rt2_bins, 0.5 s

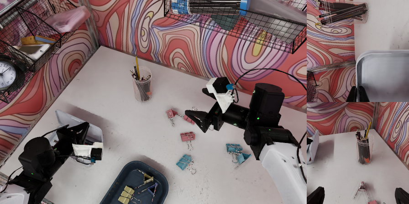R 476 -8 215, 22 92 -32, 97 -24 -2, 94. L 300 318 109, 96 0 -29, -29 0 -96, 2. Camera 135 -10 722, 48 21 -85, 40 -92 0

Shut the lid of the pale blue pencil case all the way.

0 128 128 128 128 128 128 0 128 128 128 127 128 128 255
